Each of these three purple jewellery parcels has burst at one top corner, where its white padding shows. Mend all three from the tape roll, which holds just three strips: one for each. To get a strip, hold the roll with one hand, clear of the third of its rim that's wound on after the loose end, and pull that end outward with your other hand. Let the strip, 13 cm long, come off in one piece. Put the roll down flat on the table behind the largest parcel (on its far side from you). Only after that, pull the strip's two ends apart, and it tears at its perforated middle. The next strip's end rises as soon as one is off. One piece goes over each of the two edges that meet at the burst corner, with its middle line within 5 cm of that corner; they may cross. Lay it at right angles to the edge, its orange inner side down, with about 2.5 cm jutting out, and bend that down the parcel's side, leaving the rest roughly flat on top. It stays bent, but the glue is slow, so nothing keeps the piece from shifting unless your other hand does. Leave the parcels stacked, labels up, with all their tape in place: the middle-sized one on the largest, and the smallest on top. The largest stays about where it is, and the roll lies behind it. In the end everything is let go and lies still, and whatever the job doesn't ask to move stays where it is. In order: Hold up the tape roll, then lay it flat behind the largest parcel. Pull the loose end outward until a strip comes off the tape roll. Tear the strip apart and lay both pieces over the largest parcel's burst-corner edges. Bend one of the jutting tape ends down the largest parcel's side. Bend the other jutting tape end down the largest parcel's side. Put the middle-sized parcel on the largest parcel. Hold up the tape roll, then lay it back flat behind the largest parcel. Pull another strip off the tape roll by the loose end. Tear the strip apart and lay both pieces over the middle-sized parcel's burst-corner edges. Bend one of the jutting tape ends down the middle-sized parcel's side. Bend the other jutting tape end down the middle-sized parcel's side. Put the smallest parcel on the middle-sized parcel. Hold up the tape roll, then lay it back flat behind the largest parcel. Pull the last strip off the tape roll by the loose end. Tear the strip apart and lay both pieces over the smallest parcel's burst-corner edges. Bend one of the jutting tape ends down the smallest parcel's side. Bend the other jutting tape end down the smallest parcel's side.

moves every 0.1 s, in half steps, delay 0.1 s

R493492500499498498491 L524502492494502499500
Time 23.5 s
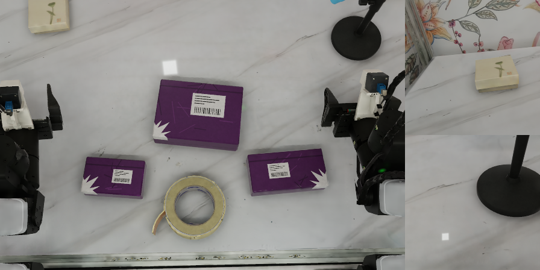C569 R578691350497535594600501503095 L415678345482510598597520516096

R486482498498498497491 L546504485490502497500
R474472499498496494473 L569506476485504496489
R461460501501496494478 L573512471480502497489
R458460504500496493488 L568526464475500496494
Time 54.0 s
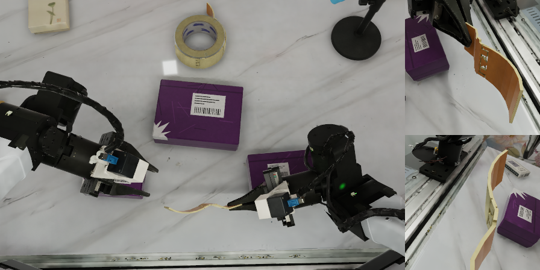C569 R513679287404522480474470592002 L481667295583552479469511406038

L500484463492506489500
L500482463492506489500
L499482461490506487500
L500484463489506488500
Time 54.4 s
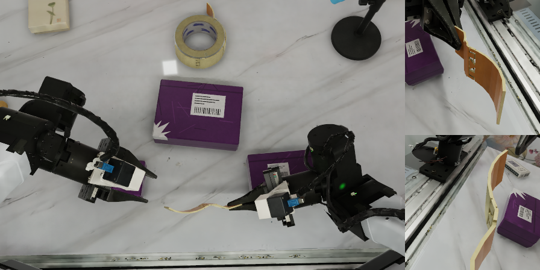C569 R513679287404522480474470592002 L480667292583551477467513407038

L502484469487504490500
L501484474488502491500
L502484476488502491500
L503484478488502491500
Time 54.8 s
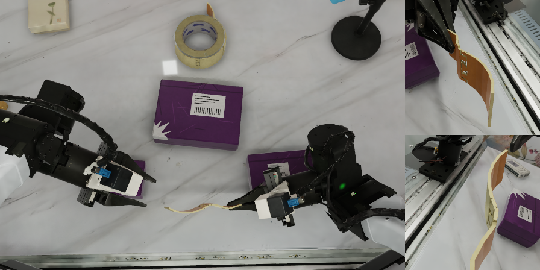C569 R513679287404522480474470592002 L480667291583550476465514407038

L502486479488502491500
L501488482490502493500
L500490487492500496500
L501494494
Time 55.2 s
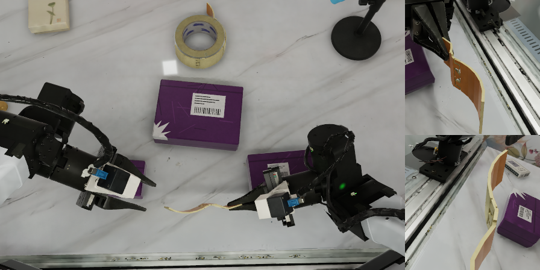C569 R513679287404522480474470592002 L480665289584547474465511407038

hold
hold
hold
hold
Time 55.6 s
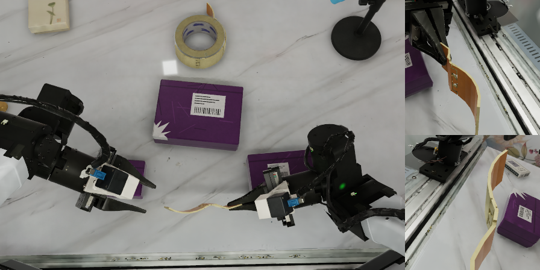C569 R513679287404522480474470592002 L480664288585545473465511407038

L506510498502500499500
L512518493
L523522491505500496500
L532520493508498497500
L530510500509498496500
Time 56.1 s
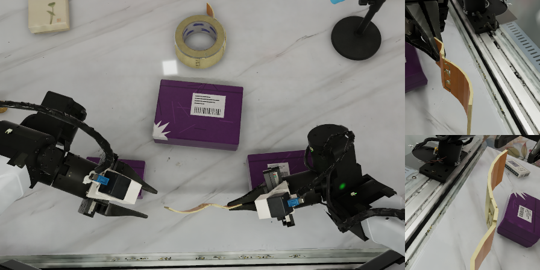C569 R513679287404522480474470592002 L481668286585545473466509407038

L530506507508498497500
L530506513508498497500
L529508509506498498500
L526508505507498500500
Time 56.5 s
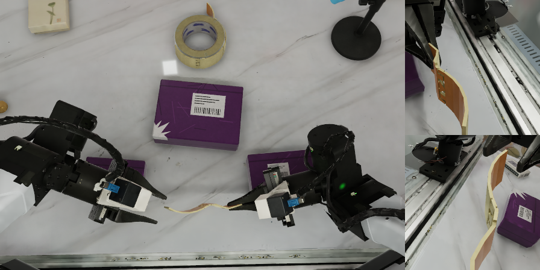C569 R513679287404522480474470592002 L485670284586544473466510407038

L522502509507498500500
L520504510508498501500
L520508510508498501500
L520512507508498501500
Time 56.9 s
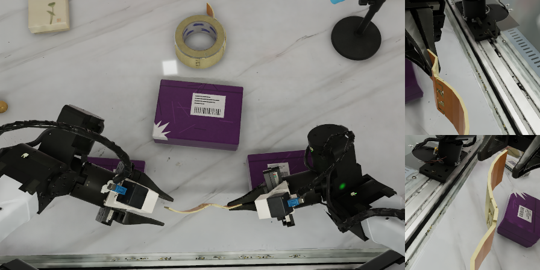C569 R513679287404522480474470592002 L488670284586543473466510406038

L517508510510498503500
L512504513511498502500
L511502514511498502500
L508504514511498502500
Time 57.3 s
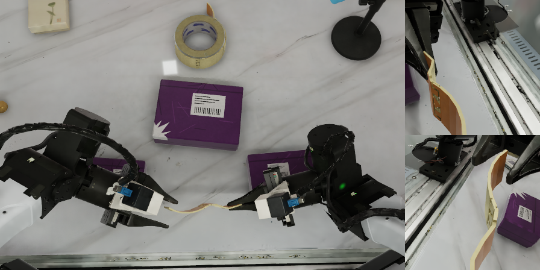C569 R513679287404522480474470592002 L489671283586542472466509406038

L507504512510498503500
L506504511510498503500
L504504509508498504500
L503502508507498502500
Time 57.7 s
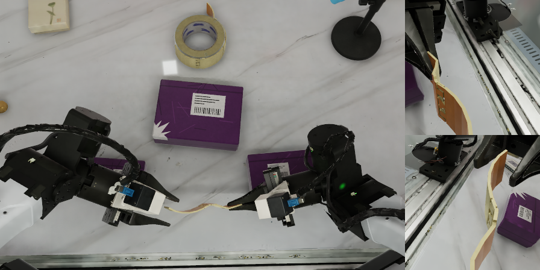C569 R513679287404522480474470592002 L490671284586543474466511407038

L502500503
L501498502
hold
hold
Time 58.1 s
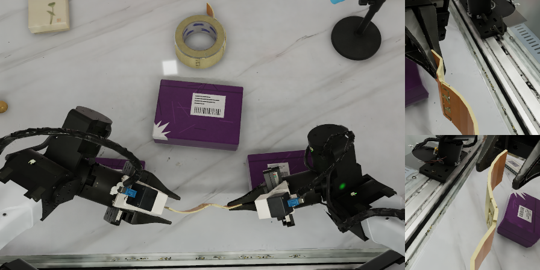C569 R513679287404522480474470592002 L490671285586545476467513407038

hold
hold
L499502498497502500462
L499500498497502500462
R500496500493504500500 L498496504493494498485
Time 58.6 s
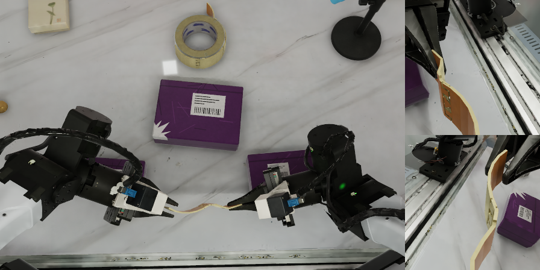C569 R513679287404522480474470592002 L490671285586545476467513407009

R500494503486506501500 L497492510490488497500
R500486503472512499500 L495486514482478493500
R500482500462518499500 L494480519476470491500
R500478500453520497500 L493476525471464491499
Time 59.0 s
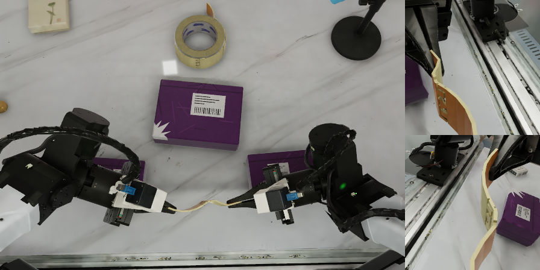C569 R513677288404521482478477595002 L490670285588542478472509405002

R502478499449522498500 L493474530465462493499
R498478501446524498500 L494476532462460496499
R500480500445524496500 L494478532462458499499
R500478503444524494500 L494480529463458500499
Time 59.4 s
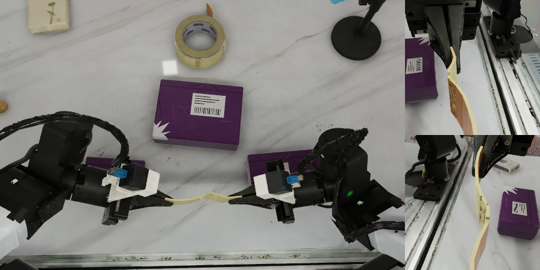C569 R513673289403519489488500599002 L489666287592536487488495401002

R499478506445526493500 L494480532464458505499
R500478507446526490500 L492482533463458507499
R500478510444526489500 L493484535462458509499
R499474516445528486500 L493480535464456512499
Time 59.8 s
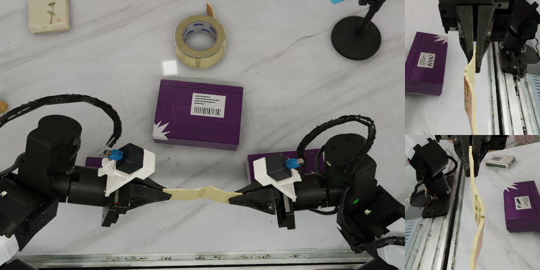C569 R512669288402520494499525597002 L489663290594535497505477403002

R499474516445528486500 L493480538464456515499
R502476513450526487500 L489482533467460517499
R506482511456522488500 L487486530470464517499
R513494508468518491500 L481494524480474513499
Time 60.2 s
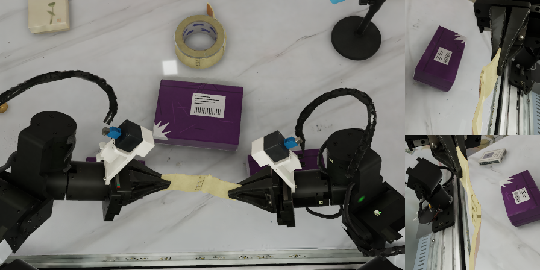C569 R512664290403524499511547588001 L488659293591540507523462410002

R518504507478514494500 L474500522486480511499
R518510504486510495500 L474506519493486510499
R522512506491508494500 L471504521497486510499
R526514505494506495500 L468504521499488508499
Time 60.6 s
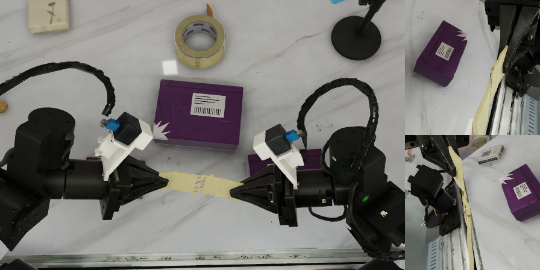C569 R513663290404527501516555582001 L487658294590543508529455415002

R520506500 L476496515504494505499
R515502494 L482486513508498501499
R512500493 L487480512510500500499
R510498493506496501500 L492478509510502497499
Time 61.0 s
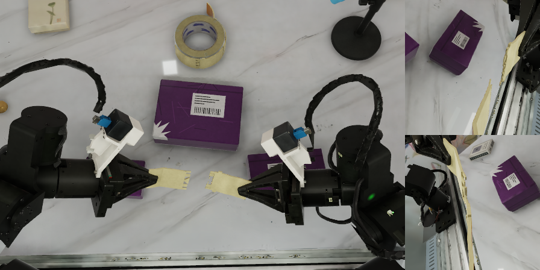C569 R516665291404529503520558579002 L483661295587548511536454419002

R505498494506496501500 L496478508510502497499
R504496495506496501500 L499478506509504496499
R502496496507498502500 L500478507509502496499
R502494499507498502500 L500476507509502496499
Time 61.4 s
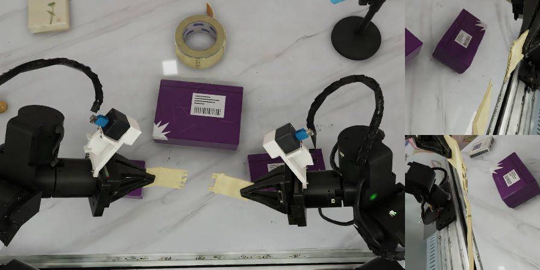C569 R517666290405530503520558579002 L482661295587548512536454419002

R502494499507498502500 L500476507509502496499
R500496500505498504500 L502480506509502496499
L502488503506502498499
L501494502
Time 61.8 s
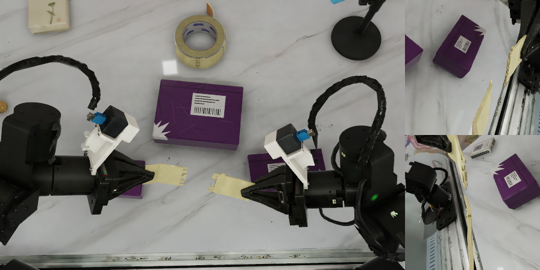C569 R517665290404529503519557580002 L482658296588547512535456417002

L501494502
L501496502
hold
R502506499
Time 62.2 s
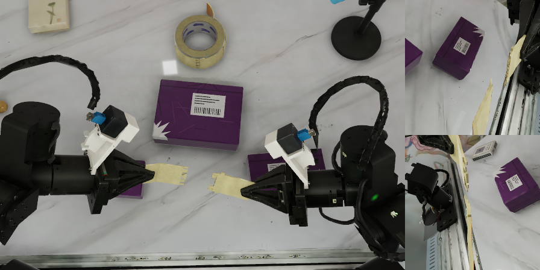C569 R517664290404528503518556581002 L482658296588546513534457416002

R502504499
hold
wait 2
R500500500494506499500 L497508512492498499499
R498500501488510501500 L493516525484496499500
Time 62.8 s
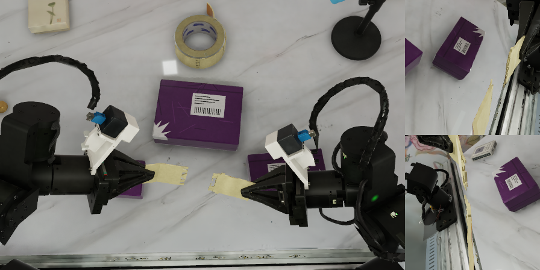C569 R517664290404528503519556581002 L482658296588546512534457417002

R500500507478522501500 L486530548470490500499
R499502516471534501500 L480538560460488500499
R499502516476528501500 L485532541467492499499
R494500522474532505500 L483532535465494496500
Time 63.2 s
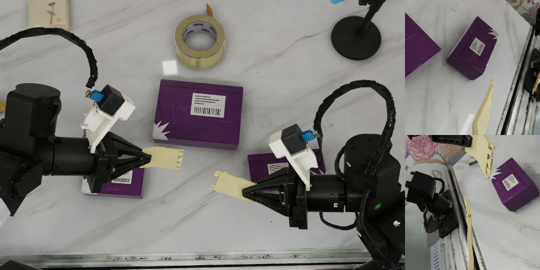C569 R518664290404527508524563574001 L480662305587548512540446426002

R491502532472538506500 L482532536462494496500
R492504526476532505500 L482528533466494495500
R488500534476536508500 L480536537460492497500
R481492541477542512500 L479538535458492497500
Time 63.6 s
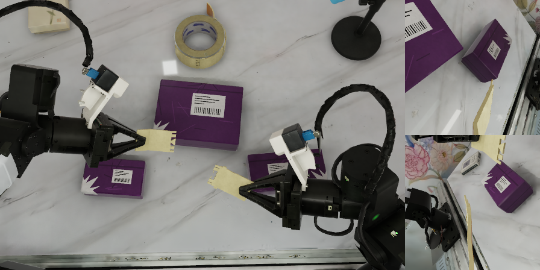C569 R517666292405527517532572562001 L477667314587549509543435437002

R482492536481536511500 L483530530465494496500
R475490543482540516500 L479538533460492497500
R469490553479544518500 L477540532455492496500
R471492544483538517500 L481532529460492497500
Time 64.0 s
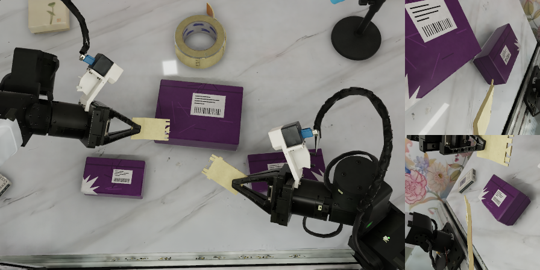C569 R513665294407525527536579550002 L473672322587549506546426451002

R464488549483542520500 L475540531455492496500
R456484555485548524500 L474540529449492495500
R462478546491542522500 L481532524458492494500
R456480552488548524500 L478538524452492496500
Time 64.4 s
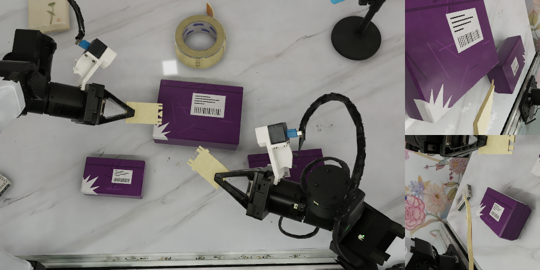C569 R506669298410525537539585535002 L469677332587550503547419466002

R451474558489554528500 L478538521446492495500
R438476561487558532500 L477534527448492494500
R436474565486562535500 L481534514451492494500
R444468569487564540500 L490522487461496494500
